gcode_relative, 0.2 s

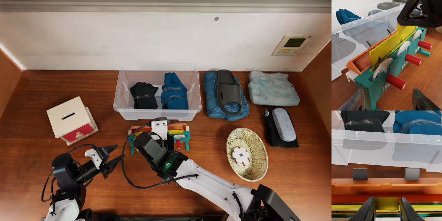R 326 6 155, 80 5 -59, 7 -100 1, 21. L 248 158 139, 62 -75 -22, -77 -64 2, 45. Camera 60 -15 820, 47 -1 -88, 0 -100 1

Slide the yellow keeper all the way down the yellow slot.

T1 G91 G1 X0.6 Y0.5 Z-4.2 A0.0 B0.0 C0.0 S9.4
T2 G91 G1 X0.0 Y0.0 Z0.0 A0.1 B0.0 C0.1 S45.9
